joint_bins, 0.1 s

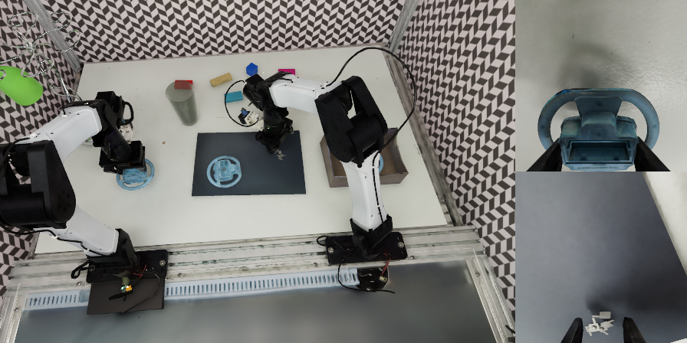R joints 33 118 86 -58 0 -20, 318 -99 30, -3 -2 -100, 80 -60 -1, 32. L joints -1 89 58 -59 -1 -4, 253 302 64, -3 0 -100, 6 -100 0, 59. Camera -182 -31 836, 46 -1 -89, -7 -100 -2

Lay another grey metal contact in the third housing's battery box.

128 128 128 129 128 128 88 128 128 128 128 128 128 142
